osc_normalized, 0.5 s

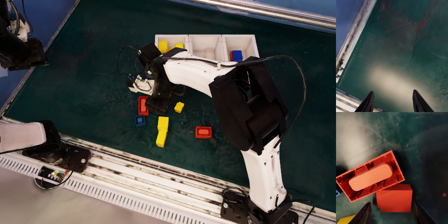R 249 57 23, 2 17 -99, 99 -10 0, 55. L 215 428 151, 30 16 -94, 49 -87 1, 52. Camera -87 -78 699, 42 13 -90, 28 -96 -1

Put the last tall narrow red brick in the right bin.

[-0.007, -0.006, -0.030, -0.008, 0.007, -0.002, -0.14, 0.000, 0.000, 0.000, 0.000, 0.000, 0.000, -0.07]
